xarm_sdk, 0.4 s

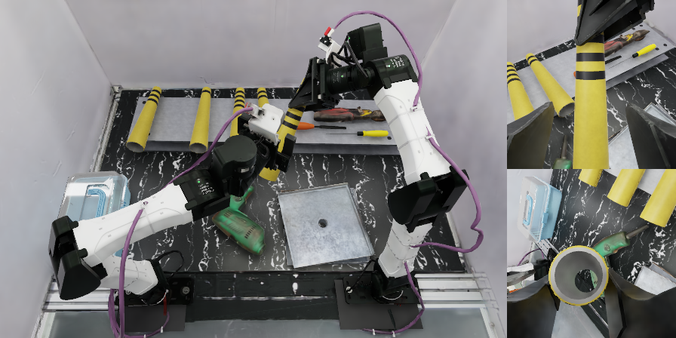R 376 -73 334, 31 78 -55, 36 -63 -69, 37. L 274 -15 339, 86 -50 -11, -51 -86 -2, 72. Camera -174 33 940, 51 1 -86, 0 -100 -1
right.set_servo_cartesian([375.8, -73.4, 333.5, -128.6, -28.4, -1.0])
right.set_gripper_position(347)
left.set_servo_cartesian([273.7, -14.9, 339.4, -171.0, -83.8, -39.6])
left.set_gripper_position(674)

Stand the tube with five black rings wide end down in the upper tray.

right.set_servo_cartesian([327.3, -101.2, 321.6, -135.6, -40.7, 8.0])
right.set_gripper_position(0)
left.set_servo_cartesian([247.8, 0.6, 352.8, -167.7, -80.3, -42.0])
left.set_gripper_position(677)
